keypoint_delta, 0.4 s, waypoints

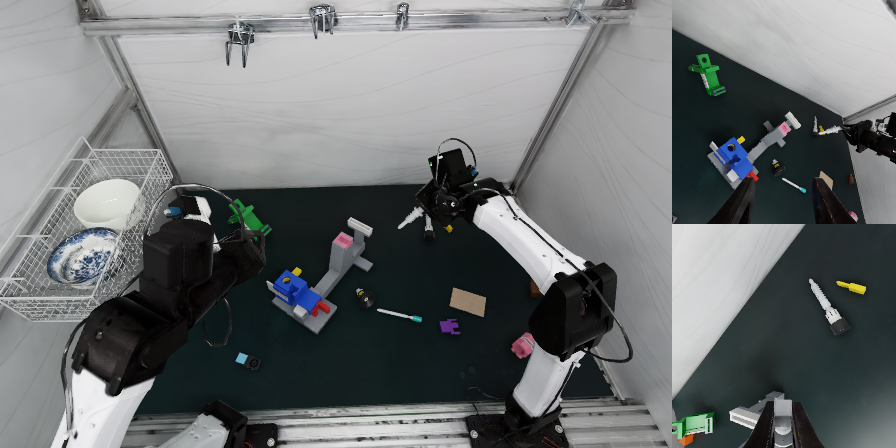R 230 651 611, -7 76 65, 68 51 -52, 11. L -148 466 350, 23 46 86, 83 -55 8, 45. Camera 875, 0 77 64, 100 1 0

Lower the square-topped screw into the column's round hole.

R453469491497476518488465538 L500498501503495502497501502
